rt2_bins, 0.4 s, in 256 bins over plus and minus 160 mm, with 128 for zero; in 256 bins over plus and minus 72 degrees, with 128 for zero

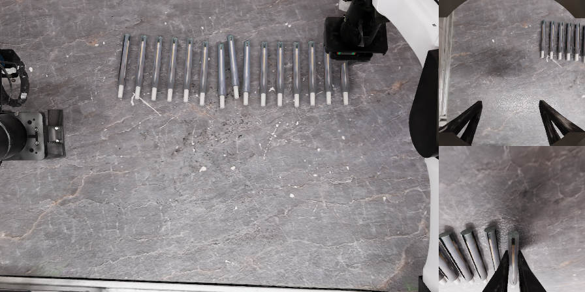R 462 -228 19, 0 -1 -100, -5 -100 1, 14. L 286 296 130, 46 0 -89, 0 -100 0, 94. Camera 6 13 838, 33 -1 -94, -2 -100 0

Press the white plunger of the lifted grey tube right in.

0 128 127 129 128 128 127 187 128 128 128 128 128 128 0
